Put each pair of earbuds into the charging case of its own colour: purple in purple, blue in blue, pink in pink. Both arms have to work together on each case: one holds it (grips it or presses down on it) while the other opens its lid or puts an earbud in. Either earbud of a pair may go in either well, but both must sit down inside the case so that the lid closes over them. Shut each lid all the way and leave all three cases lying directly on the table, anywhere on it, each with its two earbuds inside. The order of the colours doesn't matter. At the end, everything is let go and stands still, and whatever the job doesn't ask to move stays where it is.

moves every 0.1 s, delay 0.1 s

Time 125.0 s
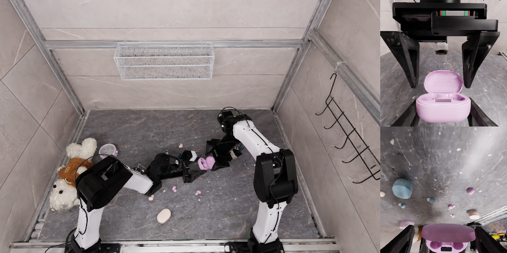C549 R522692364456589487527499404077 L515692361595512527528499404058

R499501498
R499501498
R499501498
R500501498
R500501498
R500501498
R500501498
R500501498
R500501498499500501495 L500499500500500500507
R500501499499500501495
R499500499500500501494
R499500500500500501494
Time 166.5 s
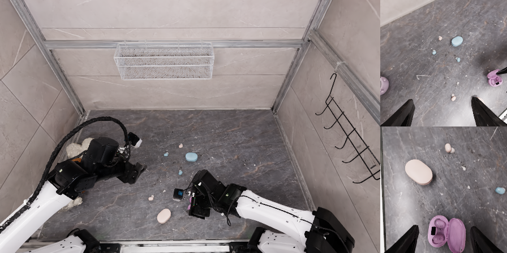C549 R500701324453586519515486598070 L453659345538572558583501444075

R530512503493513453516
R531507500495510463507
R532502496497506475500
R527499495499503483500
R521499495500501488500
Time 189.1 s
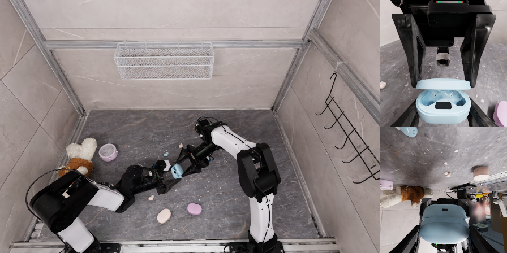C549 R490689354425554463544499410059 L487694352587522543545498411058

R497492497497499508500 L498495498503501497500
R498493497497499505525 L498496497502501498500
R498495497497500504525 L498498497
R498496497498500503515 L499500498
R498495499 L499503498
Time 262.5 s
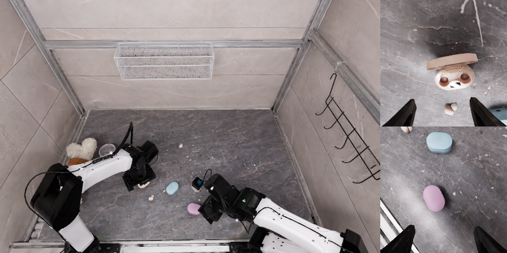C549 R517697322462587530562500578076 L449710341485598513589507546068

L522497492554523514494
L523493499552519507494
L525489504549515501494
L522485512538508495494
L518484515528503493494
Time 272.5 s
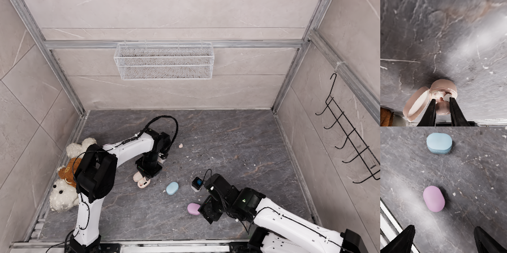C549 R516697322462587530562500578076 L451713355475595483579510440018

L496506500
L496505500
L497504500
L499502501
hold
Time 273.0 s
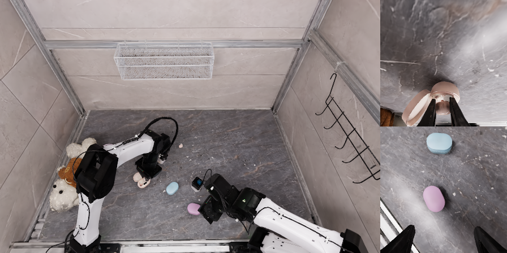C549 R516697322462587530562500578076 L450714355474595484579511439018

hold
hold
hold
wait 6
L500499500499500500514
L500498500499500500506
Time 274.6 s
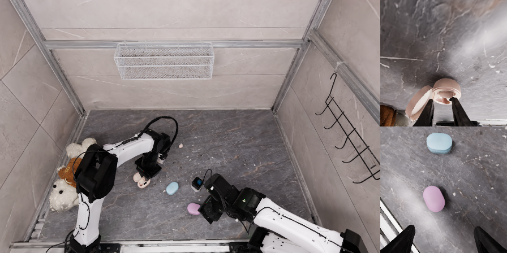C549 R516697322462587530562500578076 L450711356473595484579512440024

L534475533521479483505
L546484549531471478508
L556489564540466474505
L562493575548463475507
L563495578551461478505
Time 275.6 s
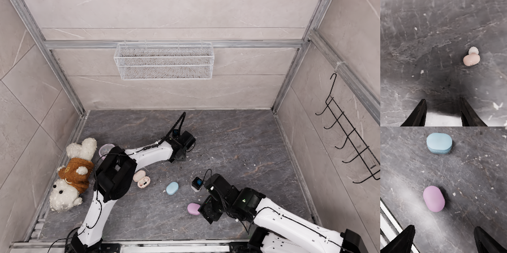C549 R516697322462587530562500578076 L482718391483584552599513511044

L513478542530479495500
L504480525519486496500
L502480519514491496500
L503482515511494496500
L503485512509496496500
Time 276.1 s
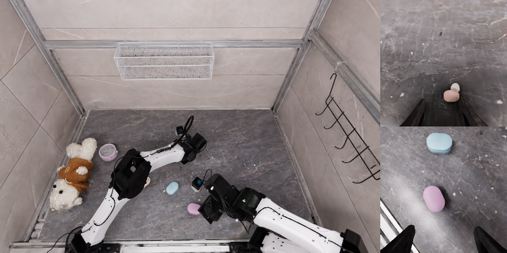C549 R516697322462587530562500578076 L486717401472570566595508532044

L504486511508497496500
L505486511508497496500
L505487510507498497500
L504490508505498497500
L502495504503499499500
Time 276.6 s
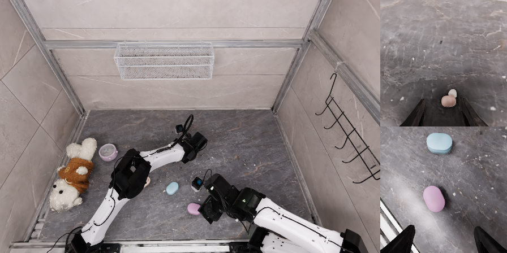C549 R516697322462587530562500578076 L487714403472566569594504534044

hold
L500502500
L500503499
L500503499
L500502499
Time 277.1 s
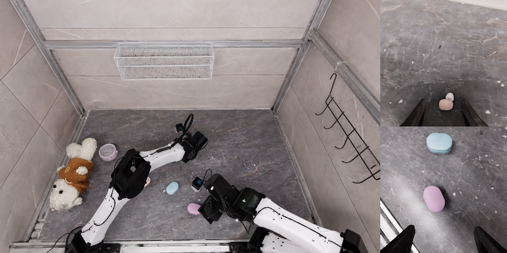C549 R516697322462587530562500578076 L487713404472565571594502535044

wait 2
L501502500
L501504501
L501508502499499500500
L502510503
L501511502
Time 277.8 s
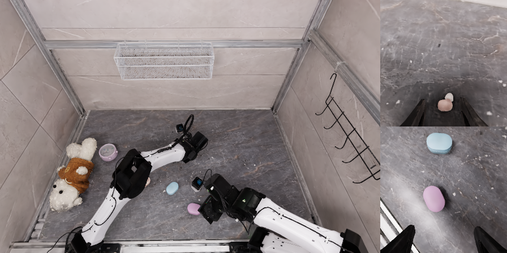C549 R516697322462587530562500578076 L488715404472565570594502535044

L499511501
L499508501500499500495
L499505501500499499495
L499503501500499499494
L499500501500499499494
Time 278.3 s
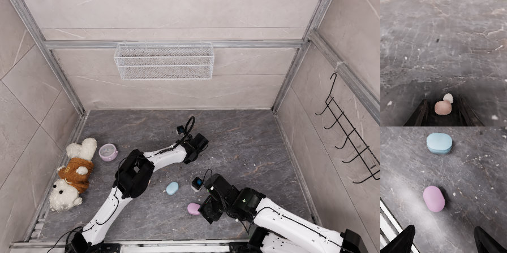C549 R516697322462587530562500578076 L488719404471566570593503536039

L499500501500499499495
hold
hold
hold
L499500501500500500495
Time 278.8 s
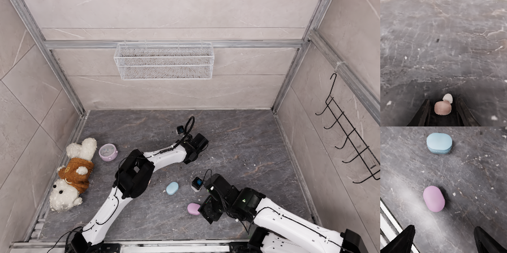C549 R516697322462587530562500578076 L488719404471566570593502536034

L499500501500500500495
L499500501500500500494
L499500500500500500494
L500500500500500500494
L500500500500500500494
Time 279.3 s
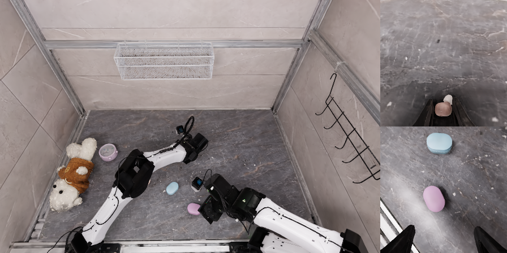C549 R516697322462587530562500578076 L488719405471566570593502537023

L500500500500500500494
L500500500500500500494
L500500500500500500494
L500501500500500500494
L500501500500500500495
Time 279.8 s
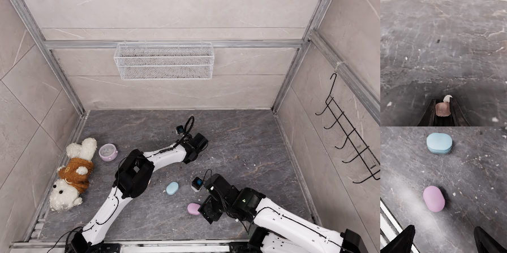C549 R516697322462587530562500578076 L488719405471566570593502537018

L500500500500500500507
L500498500
L500496500
L500489499
L500482499
L496472493496505499500
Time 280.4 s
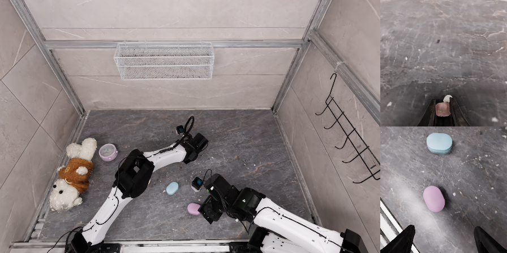C549 R516697322462587530562500578076 L488718405471566570593502537018

L491464487493510498500
L481455473485521497500
L477444463479530495500
L475446456473538494500
L476457450469544495500
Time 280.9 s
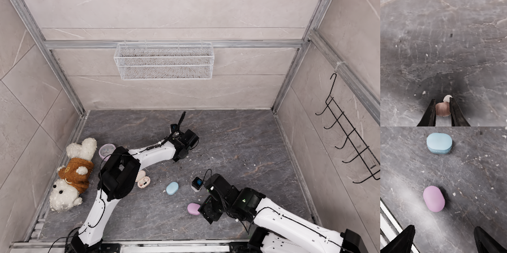C549 R516697322462587530562500578076 L477706396484578560598507518018

L474480439465549502500
L471498429461553507500
L469505423460554512500
L466503420461554515500
L463499419465552518500
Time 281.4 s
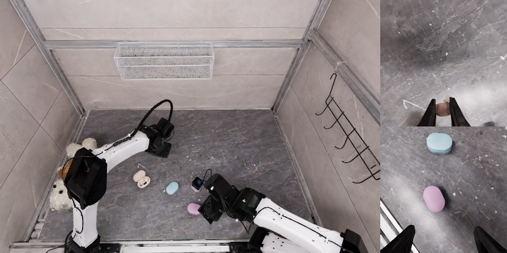C549 R516697322462587530562500578076 L464703378499597526592512462018

L460495419467551520500
L460499425472547522500
L460503430475543523500
L464508444482535520500
L471509458487528516500
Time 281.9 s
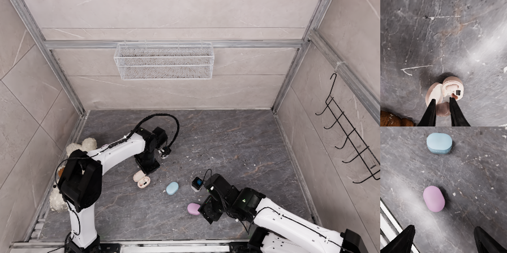C549 R516697322462587530562500578076 L450707356479598499556512418018

L479504474492518509500
L486500485496511505500
L493495491498507502500
L496493491499504500500
L496493490498503500500
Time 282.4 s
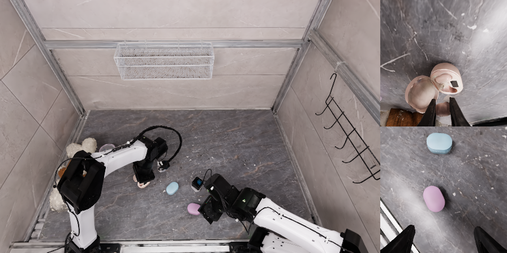C549 R516697322462587530562500578076 L446710352470595498543511410018

L496493489498502500500
L497493489498502500500
L497493489
L497493490
L498495491
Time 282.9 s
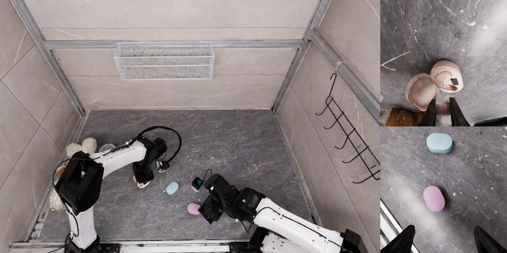C549 R516697322462587530562500578076 L445709351470596499542512410018

L499498493
L499501495
L500501497
L500501498
hold
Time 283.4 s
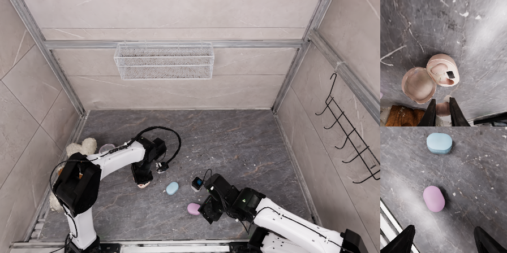C549 R516697322462587530562500578076 L445708350470595497541511409018

hold
hold
hold
L501502501
L501503501499500499500
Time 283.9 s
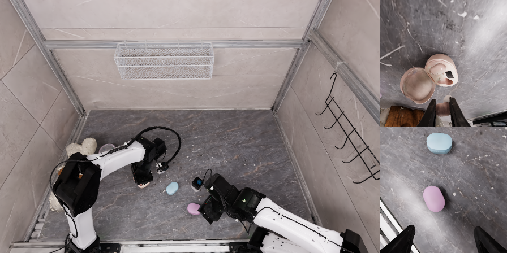C549 R516697322462587530562500578076 L445708349470595497541510409018

L502506503
L502509504498499499500
L503512505
L503514505
L503516505
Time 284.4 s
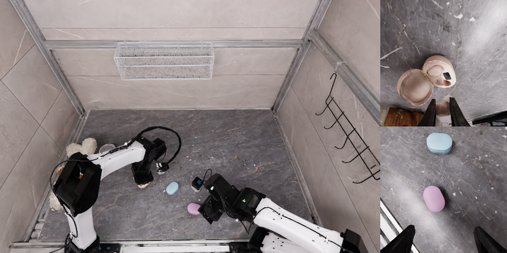C549 R516697322462587530562500578076 L446709349471596495541508409018

L502515505
L501516504
L500516503
L500515503
L500513504
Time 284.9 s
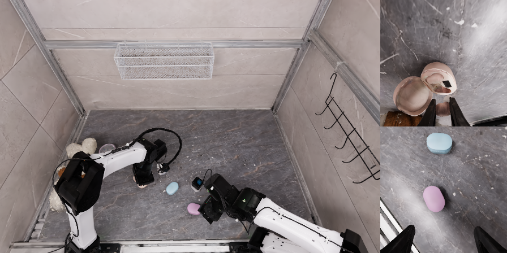C549 R516697322462587530562500578076 L446712349471596496541508409018

L501511504
L500510504
L500509503
L500509503
L500509503
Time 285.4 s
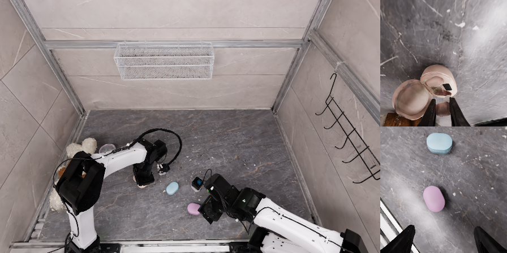C549 R516697322462587530562500578076 L446712350472596496541508409018

L500507503
L500504502
L500501502
hold
hold
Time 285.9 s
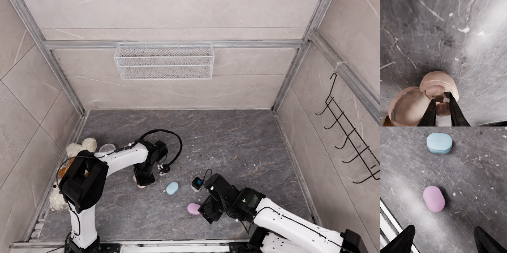C549 R516697322462587530562500578076 L446714350471596495541508409018

hold
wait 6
L500499500500500500514
L500498500500500500506
L501490499
L501482498
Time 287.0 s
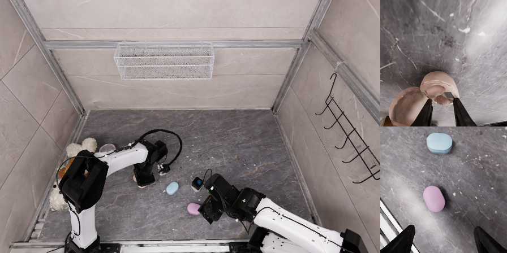C549 R516697322462587530562500578076 L446714350471596495541508409026

L502468499500499499505
L503455499501498498505
L503453501505493494521
L500454501508488491519
L497467502512481488537
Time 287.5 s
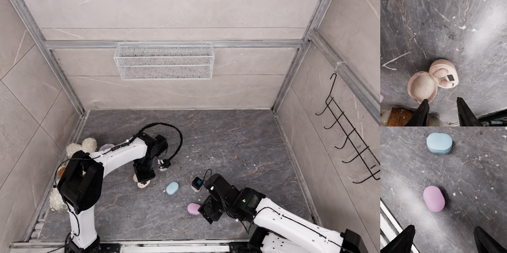C549 R516697322462587530562500578076 L447705351473596495543508410042

L497479506515477486528
L499495507516478487529
L501507508515481489515
L505510510512486492509
L507509512510491493500
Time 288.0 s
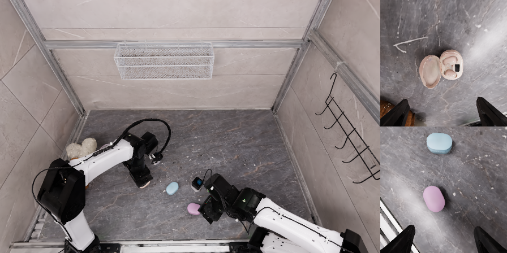C549 R516697322462587530562500578076 L444704351483599503564513424089

L507502512509494494500
L505498509507496495500
L504496506505497496500
L503494505505498497500
L503494503504498497500
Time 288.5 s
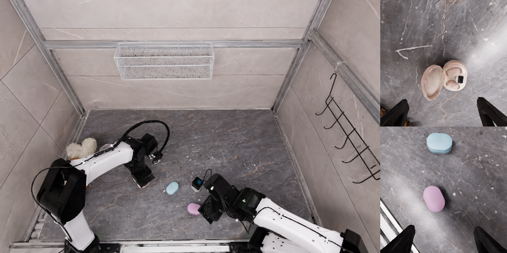C549 R516697322462587530562500578076 L445706353486599506567514427090

L502495503504498497500
L502494502503498497500
L502494502503499498500
L501496501
hold
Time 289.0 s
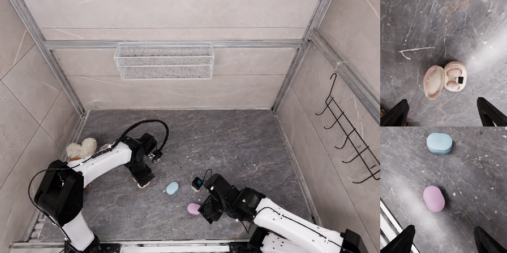C549 R516697322462587530562500578076 L446704354488599509569515429090

hold
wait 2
L501504500
L501507501500501500500
L501515502500502500500
L502522502500503500500
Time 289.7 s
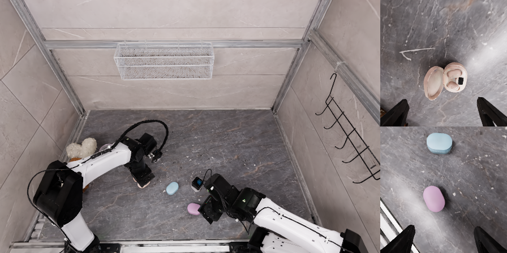C549 R516697322462587530562500578076 L446705354489599510569515429090

L502527503499503501500
L502529503499503501500
L502526504499503501495
L501522502499503501495
L502515503499503501500
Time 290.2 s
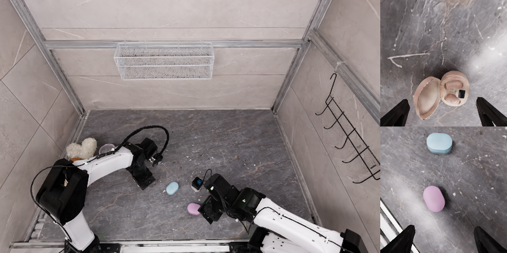C549 R516697322462587530562500578076 L446713354489599511568515429085

L501511502
L500510501498502501500
L500509500498502502500
L499509499497502502500
L499509499497502502500
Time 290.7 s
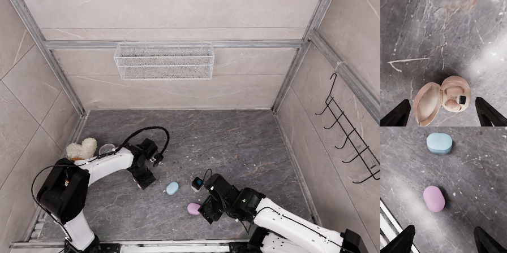C549 R516697322462587530562500578076 L446713355490599512568516429085

L499508499498502502500
L500504500
hold
hold
L500499499
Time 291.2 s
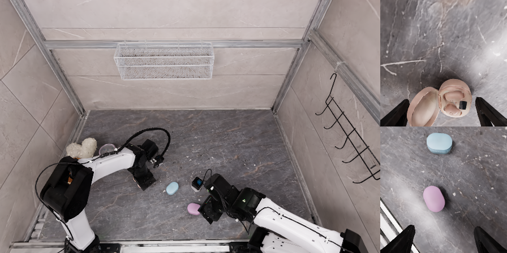C549 R516697322462587530562500578076 L446715355489599510567515427085

L500498499502500502500
L501496499504500504491
L500493499507499506491
L501492499509499508488
L499490499511498508493
L498489501512497508490
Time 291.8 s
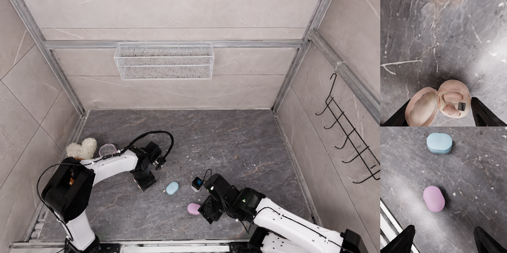C549 R516697322462587530562500578076 L447715354484598514564521426072

L498488502513497508493
L499487503514497508491
L499487503515497508494
L499488503516496508491
L499489503516496508494
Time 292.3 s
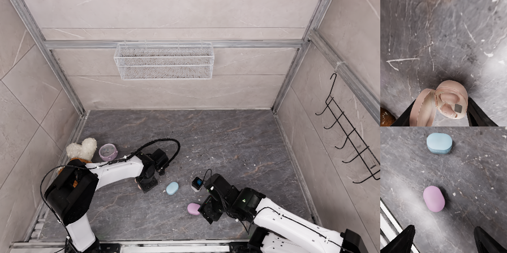C549 R516697322462587530562500578076 L448715352472593525559537428056

L499491503516496507489
L498494503515496508492
L498496502514496508487
L498498501514496508491
L498501501512496507487
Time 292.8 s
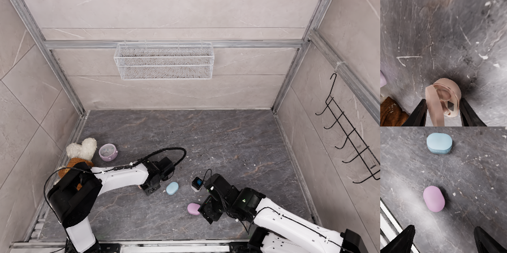C549 R516697322462587530562500578076 L450715351465586536555551434037

L497503500511496507492
L497503500508496505493
L496505499505497503500
L496504499503497502500
L496504499502497501500
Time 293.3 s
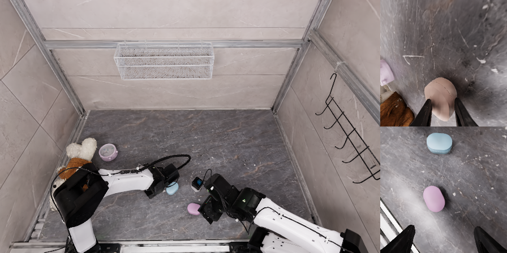C549 R516697322462587530562500578076 L450715351460581543552559438029

L497504499
L497504499
L497504499
L497504498
L497504498
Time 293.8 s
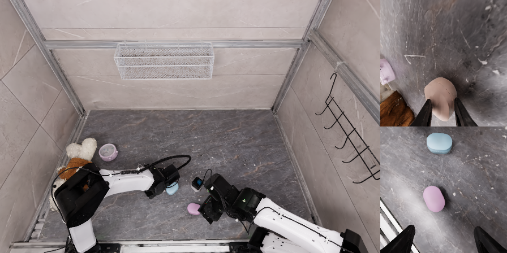C549 R516697322462587530562500578076 L450715351459580544553560440029

L497504498
L498504498
L498504498
L498504498
L499504497
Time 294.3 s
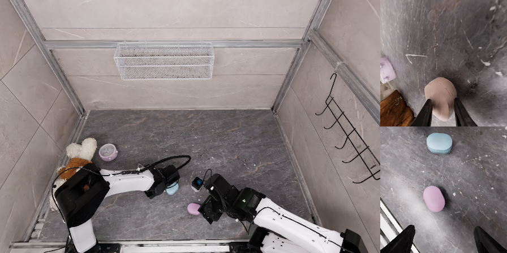C549 R516697322462587530562500578076 L450715351458579545553561442029

L498504497
L499504497498500500507
L498504497497500500507
L499503497497500500505
L499502497497500500500
L499502497
L499502497
L500501497497501499512
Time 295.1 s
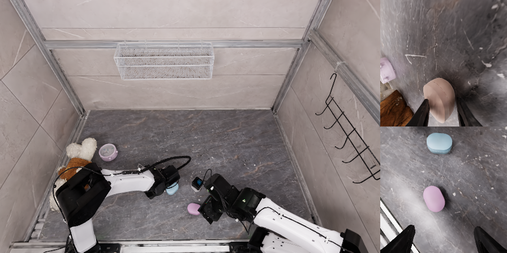C549 R516697322462587530562500578076 L450716351458579545553562442036

L500501497498501499512
L502496496498501499508
L503491495
R500500501500500500506 L505482492493501494500
R500500501500500500506 L506474489487501489500
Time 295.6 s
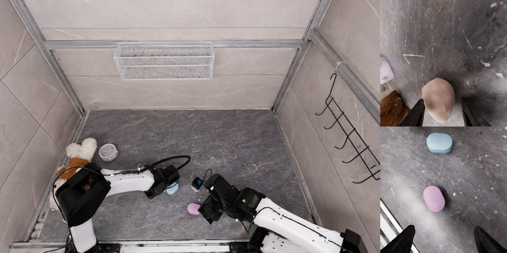C549 R516697322462587530562500578077 L450716351458580543554560441048

R500499500500500500509 L503461484482501483517
R500499500500500500506 L500449483480501478517
R500499500500500500508 L495441480484502479529
R500499500500500500505 L492440476488503482520
R500499500500500500505 L493452477492505488518
